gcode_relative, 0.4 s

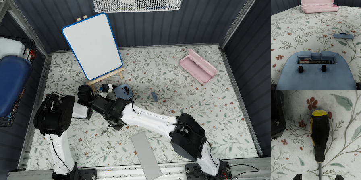R 246 119 68, 16 20 -97, -69 -68 -25, 37. L 404 101 37, 34 -92 -18, -94 -35 1, 88. Camera 19 10 836, 45 0 -89, -5 -100 -2

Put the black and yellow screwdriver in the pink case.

T1 G91 G1 X3.3 Y6.1 Z-24.5 A0.0 B0.0 C0.0 S37.6
T2 G91 G1 X0.0 Y0.0 Z0.0 A0.0 B0.0 C0.0 S78.2
